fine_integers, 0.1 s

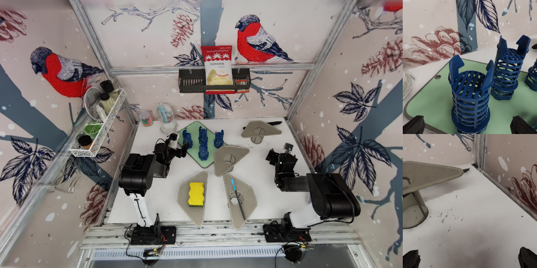R 372 -369 100, 87 -37 -32, -40 -92 -3, 89. L 462 196 109, 85 -48 -20, -49 -87 0, 81. Camera -131 70 880, 65 1 -76, -1 -100 -2
37221,-36930,10004,23378,-5164,16810,8880,46202,19569,10906,21423,-5625,17500,8108

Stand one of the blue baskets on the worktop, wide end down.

37222,-36931,10005,23377,-5164,16810,8880,49668,17530,9632,21403,-5721,17037,8000
